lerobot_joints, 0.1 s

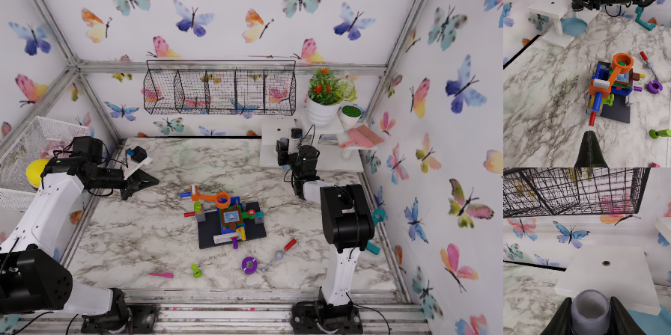R joints 7 114 65 42 -11 5, 556 -202 202, 94 31 -11, 30 -95 -11, 36. L joints 7 83 78 -61 51 59, 319 215 270, 35 -74 -58, -90 -43 1, 0. Camera -125 -75 881, 63 -1 -77, 0 -100 1
{"right_j1.pos": 7.3, "right_j2.pos": 113.8, "right_j3.pos": 64.8, "right_j4.pos": 42.4, "right_j5.pos": -11.3, "right_j6.pos": 4.6, "right_grip.pos": 37, "left_j1.pos": 7.1, "left_j2.pos": 83.4, "left_j3.pos": 78.5, "left_j4.pos": -60.8, "left_j5.pos": 51.1, "left_j6.pos": 59.0, "left_grip.pos": 0}

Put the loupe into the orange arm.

{"right_j1.pos": 4.2, "right_j2.pos": 96.4, "right_j3.pos": 55.5, "right_j4.pos": 22.9, "right_j5.pos": -22.7, "right_j6.pos": 19.9, "right_grip.pos": 0, "left_j1.pos": 7.1, "left_j2.pos": 83.4, "left_j3.pos": 78.5, "left_j4.pos": -60.8, "left_j5.pos": 51.1, "left_j6.pos": 59.0, "left_grip.pos": 0}
